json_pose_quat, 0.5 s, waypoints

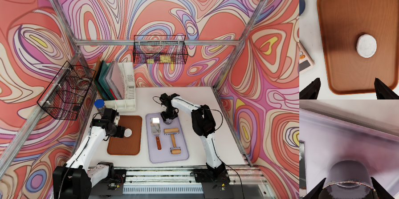R 373 -83 23, -2 -1 -100, 34 -94 0, 66. L 228 277 111, 30 -3 -95, -12 -99 0, 84. Camera -128 59 870, 64 0 -77, 0 -100 -1
{"right": {"position": [0.373, -0.083, 0.023], "rotation": [0.001, 0.984, 0.175, -0.010], "gripper": 0.066}, "left": {"position": [0.228, 0.277, 0.111], "rotation": [0.008, 0.987, -0.059, 0.150], "gripper": 0.084}}

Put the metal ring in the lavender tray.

{"right": {"position": [0.373, -0.083, 0.067], "rotation": [0.002, 0.984, 0.175, -0.012], "gripper": 0.088}, "left": {"rotation": [0.008, 0.987, -0.059, 0.149]}}
